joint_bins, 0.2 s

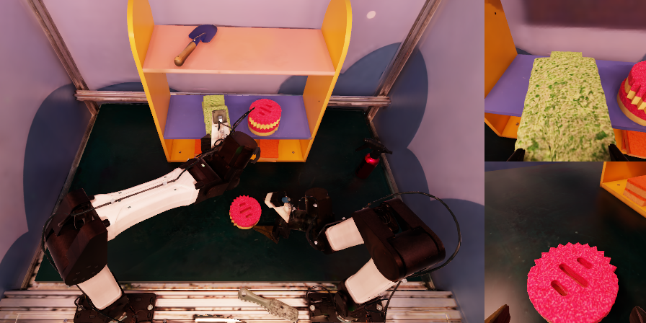R joints 21 94 16 46 -46 -24, 251 -89 61, 32 87 -38, 94 -35 -1, 97. L joints -50 99 78 -12 -54 -28, 394 40 256, 93 14 -33, 15 -99 -1, 57. Camera -104 -4 857, 57 -2 -82, 0 -100 3

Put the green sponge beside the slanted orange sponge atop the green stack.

128 129 128 129 128 128 254 129 129 129 129 130 129 116
